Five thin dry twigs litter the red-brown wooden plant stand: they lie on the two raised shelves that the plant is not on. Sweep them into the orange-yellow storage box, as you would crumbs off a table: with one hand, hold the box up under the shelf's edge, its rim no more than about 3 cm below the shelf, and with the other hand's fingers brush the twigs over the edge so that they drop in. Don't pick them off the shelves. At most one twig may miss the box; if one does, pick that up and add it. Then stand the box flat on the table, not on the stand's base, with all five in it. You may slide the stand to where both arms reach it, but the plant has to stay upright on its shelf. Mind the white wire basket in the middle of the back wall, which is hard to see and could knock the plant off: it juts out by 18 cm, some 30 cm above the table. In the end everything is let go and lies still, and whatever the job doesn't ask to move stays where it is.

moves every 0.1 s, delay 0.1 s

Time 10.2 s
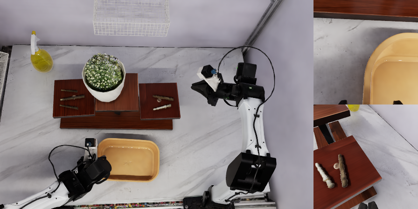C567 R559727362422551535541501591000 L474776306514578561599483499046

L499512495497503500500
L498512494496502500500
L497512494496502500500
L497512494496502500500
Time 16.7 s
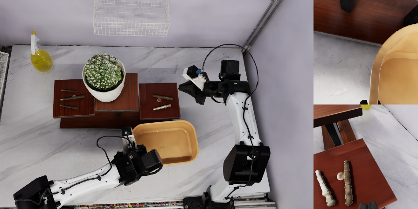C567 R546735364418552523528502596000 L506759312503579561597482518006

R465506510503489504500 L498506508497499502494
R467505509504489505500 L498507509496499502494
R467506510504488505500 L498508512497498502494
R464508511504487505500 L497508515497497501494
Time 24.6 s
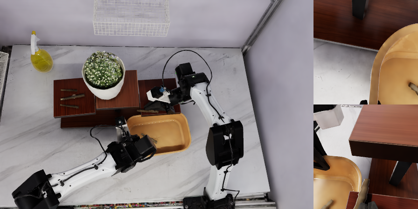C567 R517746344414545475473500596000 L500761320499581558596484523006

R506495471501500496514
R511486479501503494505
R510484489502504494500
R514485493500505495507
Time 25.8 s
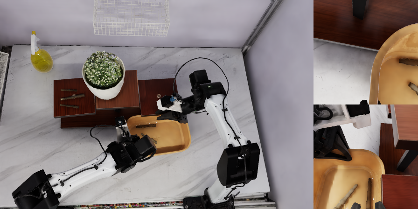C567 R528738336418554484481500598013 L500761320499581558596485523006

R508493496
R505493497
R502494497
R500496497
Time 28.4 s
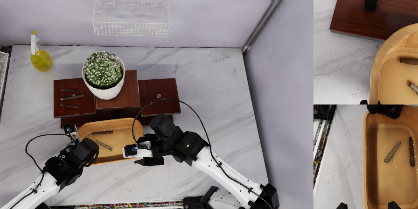C567 R506741298436577496482490598042 L454762312495582557596489524006

R468518490506511494500 L474496500501511494494
R467528499505510496500 L490495501501511494494
R466535508503509498500 L506494501502512495494
R470534514502508500500 L517495501502512495494
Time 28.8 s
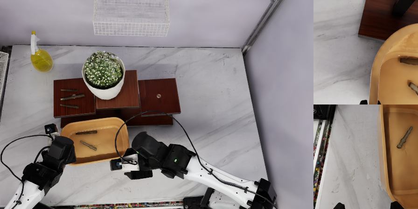C567 R498747293441581502484487598045 L443762311495582557597490524006

R472530513502506502500 L517496501502510494494
R473523510503504504500 L516495502502508494494
R474520508502503504500 L515495502502507494494
R479516507502502504500 L513494503503505494494
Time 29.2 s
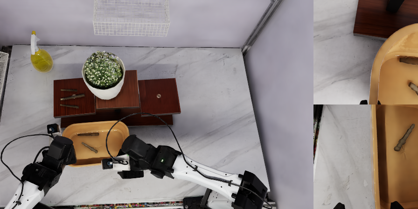C567 R493754295442582504487486598045 L444762311499583556598488518006

R481515506502502504500 L510495503503503495494
R483514505501502503500 L506497502502502497494
R484515504501502503500 L503499501
R485516504
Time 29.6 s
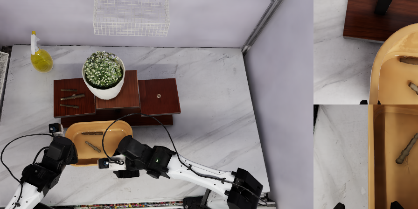C567 R490757296441581505488486598045 L447761312504581558598484515006

R485515503
R485515503
R486516503
R489514503
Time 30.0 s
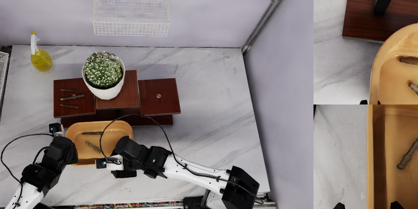C567 R488759296441580505488485598045 L447761312504581558598484515006

R490512502
R492510502
R492510501
R493511501
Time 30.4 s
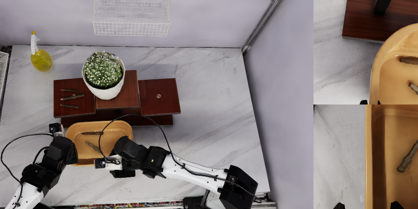C567 R487759296440580505489485598045 L447761312504581558598484515006

R493511501
R494509501
R495503502
R496498502
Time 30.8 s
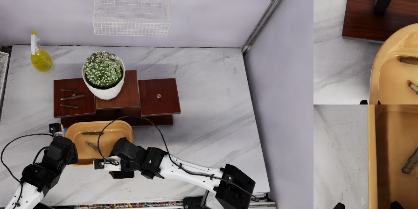C567 R486762296441580506490485598045 L447761312504581558598484515006

R497498501
hold
hold
hold
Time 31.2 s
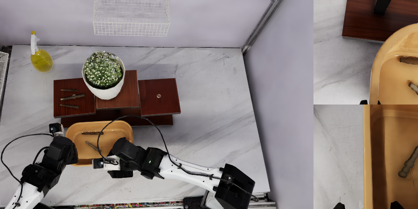C567 R485762297439579507490484598045 L447761312504581558598484515006

hold
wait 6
R501501500500500499460
R501501500500500499460
R501500500500500499476
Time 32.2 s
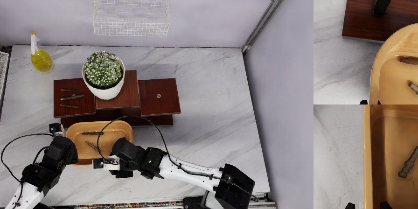C567 R485762295440580504489486598006 L448761312505581558598485512006

R500498504501501500495 L498500500500497498494
R500498504502501500495 L498500500500497498494
R500498504502501500495 L498500500500497498494
R500498504 L498500500500497499494
R500498504 L498500500500497499494
R500498504 L498500500500497499494
R500498504
R500498504
R500498503
R500498503
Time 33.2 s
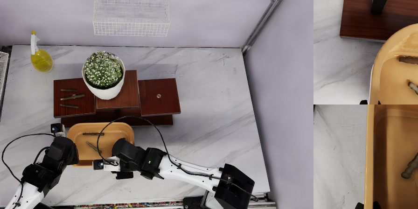C567 R486762295440580504489486598005 L448761312505581558598485513006

R499498503
R499498503
R499498503
R499498503
R499498502
R499498502
R499498502
R499498502 L499501500500499500524
R499498502 L499501500500499500524
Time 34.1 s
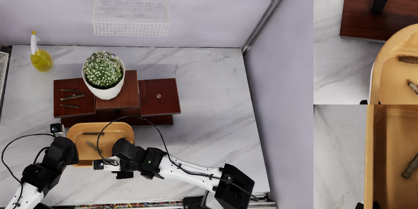C567 R486763296441580506489485598005 L448761312505581559597482516011

R498498500 L498502499499502502518
R495496494497496503496 L501502497499508506500
R495495493497496504496 L501503497499510507500
R495495493497496504496 L501503497499510507500
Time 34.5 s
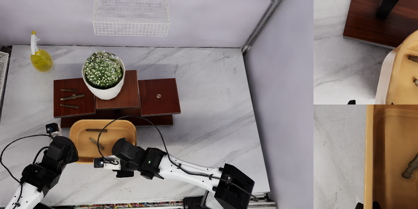C567 R487763298443581510493482598005 L447760313504580560595478522029

R494496492497496503496 L499488497499509506500
R495496494498496503496 L497473496498508505500
R496496496499497503496 L495458497499506504500
R497496499 L498464499500506502500
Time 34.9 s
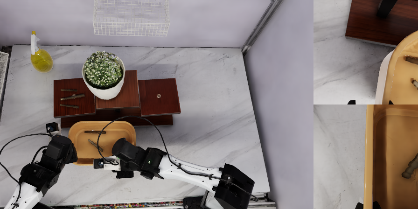C567 R486763296442581507491485598005 L446754313503580559596481520029

R497497499 L497469500500508503500
R498497501 L495473502498510503500
R499498501 L497473504499511503500
R485499503501498500496 L499474513503517503496
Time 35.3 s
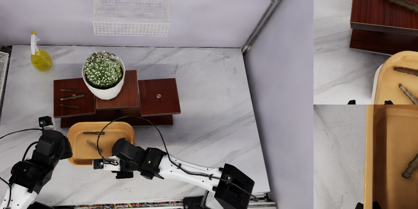C567 R486762296440580506490485598005 L443743315503579562596481519029

R471499503501496500496 L501483518506524503500
R459500507500495500496 L501486526508528503492
R457502506500494499496 L505482534513532503494
R465504508499495498496 L509477539516535502491
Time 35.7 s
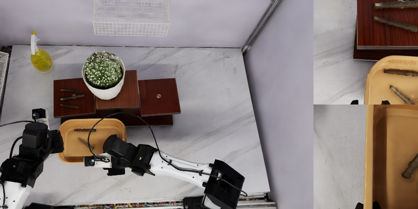C567 R474761299438579505487484598005 L438741320510577563598483506021

R472504511499496498496 L510473542519536502494
R480505515499497497496 L511469544520536502492
R484506521499499497496 L511468543521536502495
R491505518500500497496 L513473531518529501500
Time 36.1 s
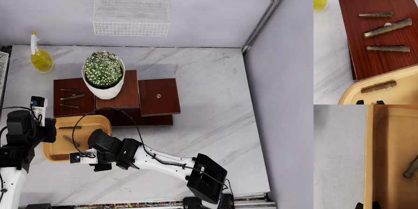C567 R464761301438579500481486597005 L436738332525571566597484480011

R497505517501502497496 L512474527518527501500
R503503514502503498496 L512476524517526501500
R503502508501502498496 L508476526516524501500
R502503505501502498496 L508480520514519501500
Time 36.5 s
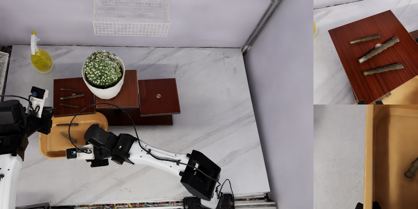C567 R463762304439579500482486597005 L435734340537564567592487462011

R502503505 L509481516513518501489
R502503504 L509482514512517501489
R502502504 L507482515511516500500
R502502503 L506484514511515500500
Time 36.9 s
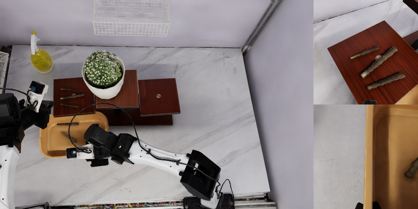C567 R463762305439579501483485597005 L435732344543561567588490453000

R502502501 L507485512510514500500
R501502500 L507485512510513500500
R501502499 L507485512510513500500
R501502498 L506486510509512500500
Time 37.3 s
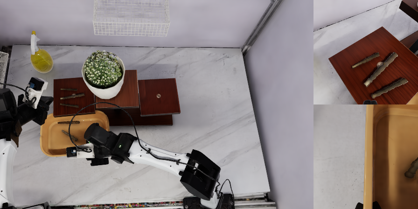C567 R463762306440580502484485597005 L435731347547558566584492447000

R501502498 L506488507508510500500
R501501498 L506489505507509500500
R500501498 L507490503506508500500
R501502498 L506490504506507500500
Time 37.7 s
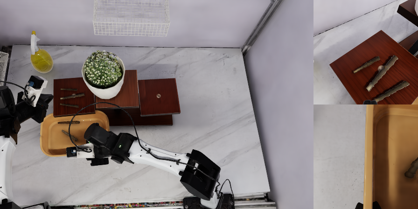C567 R463762306440580502484485597005 L435730348549557566583493444000

R500501498 L506491503506507500500
R500501498 L505493503505506500500
R500501498 L503495502503504500500
L502497502
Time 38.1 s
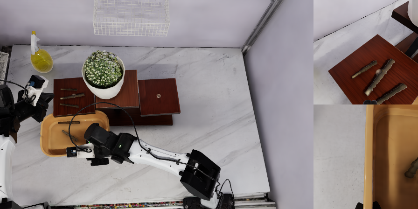C567 R463762306440580502483485597005 L436728348553554565580495440000

hold
hold
hold
hold
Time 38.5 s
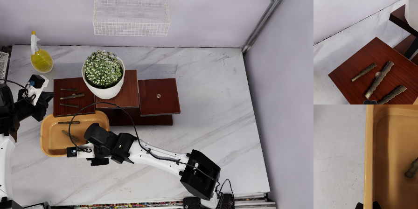C567 R463762306440580502483485597005 L436728349553553566579496439000

L506505511500507499500
L512509522501514499500
L518513531501521498500
L523515530501524498500
L527513526501526497500
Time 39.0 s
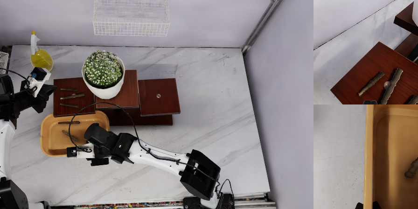C567 R463762306440580502483485597005 L437731360563552558570496428000

L529512522501528497500
L529513521500528496500
L529516520499528496500
L529522513497527496500
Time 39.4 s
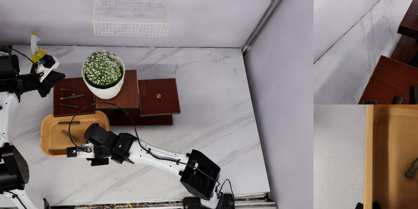C567 R463762306440580502483485597005 L443734373576549543549500413000

L529526506496526496500
L525531492494520497500
L521534484493516497500
L517525473492512497500
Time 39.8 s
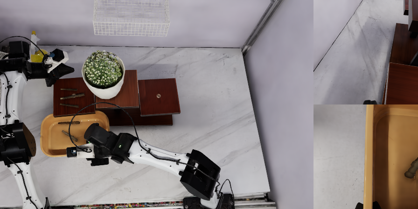C567 R463762305440580502483485597005 L449742379583548527530502405000

L513515470493510497500
L512509465494510497500
L513508459493511498500
L513504454493512498500
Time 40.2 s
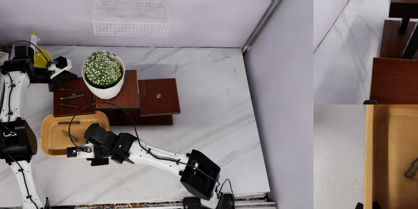C567 R463762305440580502483485597005 L451745375586546520521504402000

L512504450491513500500
L512505447490513501500
L512505446490512501500
L512506444490510502500
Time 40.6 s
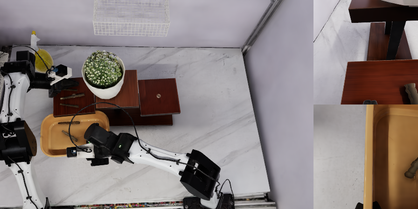C567 R463762305440580502483485597005 L453745366589545512511506401000

L512507443489508502500
L511508444489507503500
L511508446490507504500
L510510448490506504500
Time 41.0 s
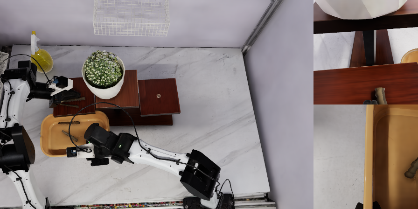C567 R463762305440580502483485597005 L456744354590543507505505400000

L509510448491506504500
L507508449491505505500
L506506450491504505500
L497493460491498507514
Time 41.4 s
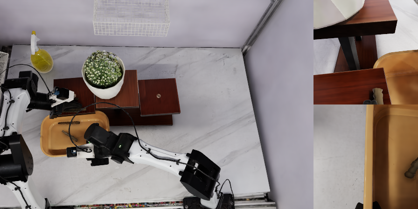C567 R463762305440580502483485597005 L458744343590543504503504400000

L488480470491491508509
L474468482492484508534
L463460488492479507526
L471473490490484505516
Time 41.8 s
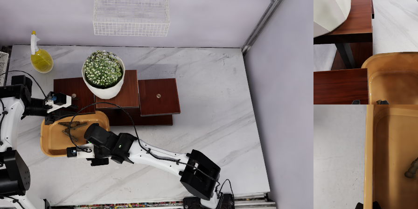C567 R463762305440580502483485597005 L452735338586549515514505401035

L486487490489491503500
L499499487489496501500
L503503485489499501500
L504502486490499501500
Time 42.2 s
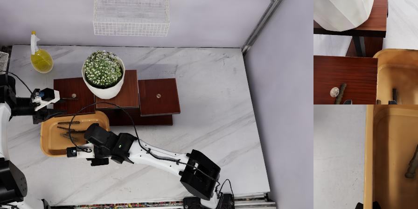C567 R463762305440580502483485597005 L447731339583551521522504403036

L504502486491500500500
L504501487493500500500
L503500490495500500500
L502500493497500500500
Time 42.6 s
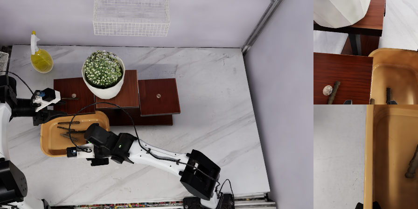C567 R463762305440580502483485597005 L448731337583553518523498403036

L501500496
L501501498
hold
hold
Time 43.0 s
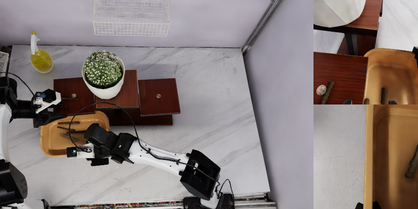C567 R463762305440580502483485597005 L448731336583553517523496403036

hold
hold
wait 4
L501503516501501499487
L502506530501502498487
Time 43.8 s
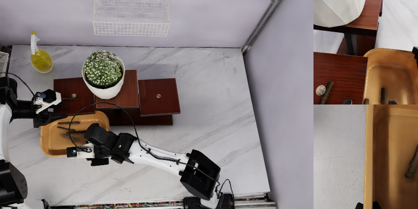C567 R463762305440580502483485597005 L448731336583553517523497403031

L502509542501503497492
L502513549500503495485
L502513548500502494486
L504510546500502493493
